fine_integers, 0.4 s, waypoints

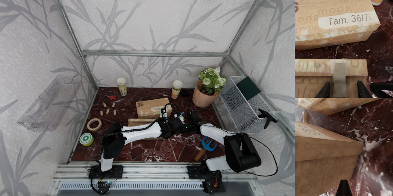R 252 -123 76, 17 76 -62, 27 -65 -72, 0. L 263 -48 147, 70 -1 -72, 1 -100 2, 39. Camera -139 61 879, 65 -1 -76, 0 -100 1
25203,-12330,7604,-22564,-2162,-3446,0,26263,-4751,14704,28968,250,11753,3923

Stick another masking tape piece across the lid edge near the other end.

25243,-12290,7511,-22636,-2022,-3488,0,28434,-1202,18129,28374,683,12457,4014
